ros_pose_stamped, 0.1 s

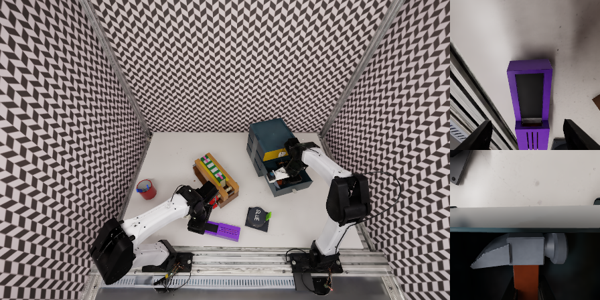R 328 -214 100, -4 17 -98, 96 28 1, 18. L 136 159 85, -4 -11 -99, 96 -27 -1, 67. Camera -112 61 901, 62 1 -78, 1 -100 -1
right_pose: {position: {x: 0.3282, y: -0.2136, z: 0.1002}, orientation: {x: -0.597, y: -0.798, z: -0.057, w: 0.067}}
right_gripper: {position: 0.0178}
left_pose: {position: {x: 0.1365, y: 0.1591, z: 0.0846}, orientation: {x: 0.796, y: 0.603, z: -0.049, w: 0.030}}
left_gripper: {position: 0.0670}

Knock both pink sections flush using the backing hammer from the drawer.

right_pose: {position: {x: 0.3291, y: -0.2141, z: 0.1490}, orientation: {x: -0.589, y: -0.799, z: -0.115, w: 0.013}}
right_gripper: {position: 0.0039}
left_pose: {position: {x: 0.1364, y: 0.1592, z: 0.0844}, orientation: {x: 0.796, y: 0.603, z: -0.049, w: 0.030}}
left_gripper: {position: 0.0680}
